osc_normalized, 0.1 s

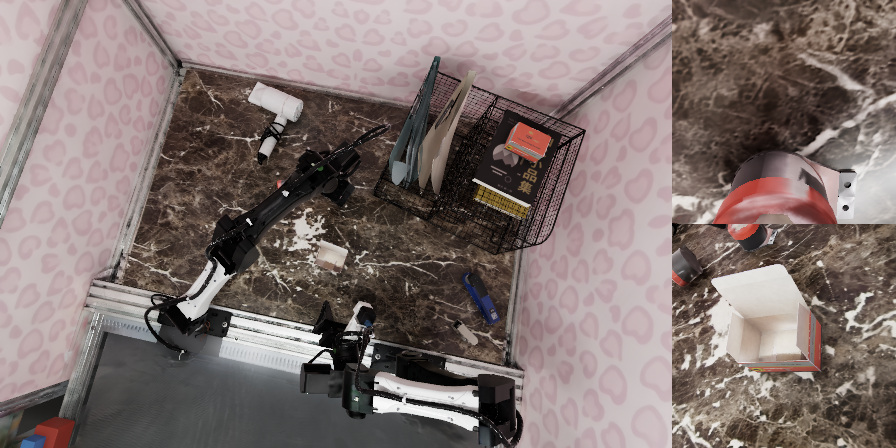R 111 -95 153, 77 22 -60, -5 -91 -41, 86. L 439 4 45, 16 -5 -99, -37 -93 -1, 85. Camera 159 -73 1068, 17 4 -98, 20 -98 0

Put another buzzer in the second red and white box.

[0.000, 0.000, 0.000, 0.000, 0.000, 0.000, -0.76, 0.000, 0.000, 0.000, 0.000, -0.001, -0.004, 0.07]
